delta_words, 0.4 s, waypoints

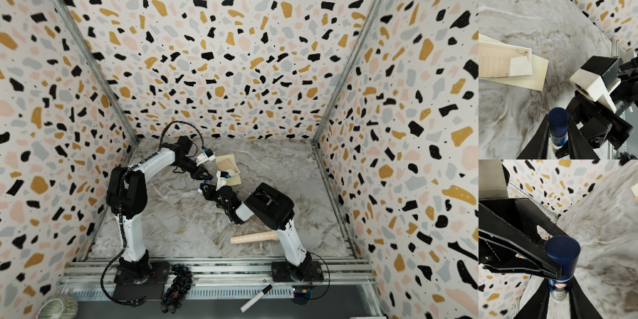R -155 791 483, -73 17 66, 49 80 34, 24. L -130 756 512, 73 69 -5, 36 -44 -83, 24. Camera 884, 1 77 63, 100 -2 0

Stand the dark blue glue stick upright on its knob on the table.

R right 1 down 3 near 3 ccw 1 close 13 L right 18 up 17 away 18 tipright 1 close 14
